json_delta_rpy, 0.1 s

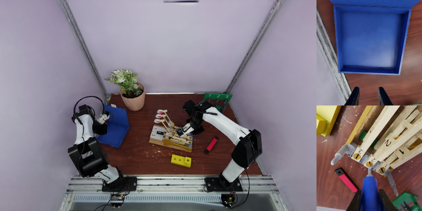R 265 -143 155, 1 -3 -100, 92 38 0, 23. L 276 437 142, 19 -6 -98, -30 -96 0, 24. Camera -123 67 884, 64 1 -77, 0 -100 -1

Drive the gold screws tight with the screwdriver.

{"right": {"position": {"x": -0.4, "y": -0.5, "z": -0.4}, "rotation": {"roll": 0.0, "pitch": -0.1, "yaw": 0.2}, "grip": 0.14}}
